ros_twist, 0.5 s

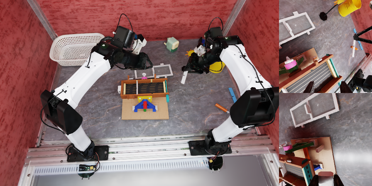R 337 -212 202, 23 42 -88, -22 -86 -46, 18. L 327 -9 264, 23 -67 -70, -44 -72 54, 35. Camera -133 34 831, 49 0 -87, -5 -100 -2

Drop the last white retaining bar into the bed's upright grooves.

right_twist: {linear: {x: 0.042, y: 0.180, z: 0.068}, angular: {x: 0.48, y: -0.24, z: 0.24}}
right_gripper: {position: 0.000}
left_twist: {linear: {x: -0.001, y: 0.000, z: -0.001}, angular: {x: 0.00, y: 0.00, z: 0.00}}
left_gripper: {position: 0.036}
